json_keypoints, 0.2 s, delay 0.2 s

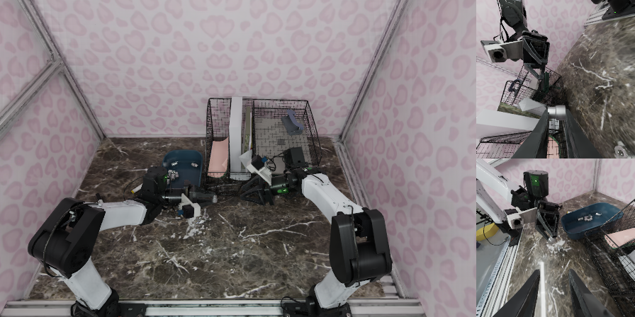R 316 -95 188, 3 92 -38, 94 -16 -31, 38. L 315 17 154, 8 -98 -16, -59 9 -80, 23. Camera -127 -62 879, 65 -1 -76, -1 -100 1
{"right": {"points": [312.5, -206.1, 233.5, 289.1, -90.6, 196.9, 343.5, -99.8, 179.0]}, "left": {"points": [305.5, 134.8, 173.4, 302.0, 18.7, 136.5, 327.3, 14.9, 171.1]}}

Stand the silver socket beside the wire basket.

{"right": {"points": [310.4, -158.8, 223.0, 272.5, -45.8, 191.7, 324.5, -48.0, 170.9]}, "left": {"points": [300.7, 122.6, 177.0, 289.6, 4.4, 156.8, 297.0, 2.2, 175.2]}}
